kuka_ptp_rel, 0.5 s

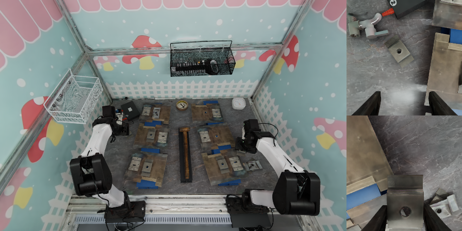R joints -4 77 51 -47 4 11, 275 -335 97, 27 -9 -96, -27 -96 1, 47. L joints 8 94 74 -46 4 8, 386 352 139, 41 0 -91, 1 -100 0, 67. Camera -94 45 906, 61 0 -80, -3 -100 -2

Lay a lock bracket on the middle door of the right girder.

R: PTP_REL {A1 4.47, A2 7.67, A3 5.43, A4 2.62, A5 -1.87, A6 -5.30}
R: GRIP(42.5)
L: GRIP(66.9)
